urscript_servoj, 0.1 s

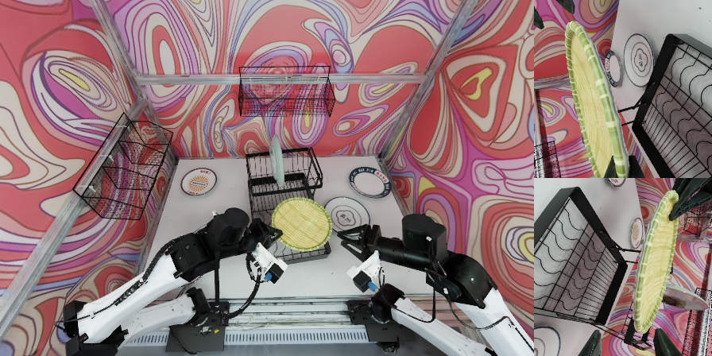R joints 35 34 57 -54 -21 -101, 131 -141 306, 46 76 -46, 26 39 89, 35. L joints -57 52 57 -34 7 93, 153 39 295, 39 -79 -48, -23 42 -88, 5. Camera -117 67 877, 63 0 -77, -1 -100 -1
servoj([0.6106, 0.5853, 0.9996, -0.9366, -0.3662, -1.7705]) # right
rq_move(153) # right
servoj([-0.9888, 0.9035, 0.9907, -0.5917, 0.1143, 1.6262]) # left
rq_move(240) # left

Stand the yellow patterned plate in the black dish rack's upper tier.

servoj([0.6488, 0.6055, 0.9540, -0.8261, -0.3581, -1.7263]) # right
rq_move(152) # right
rq_move(255) # left
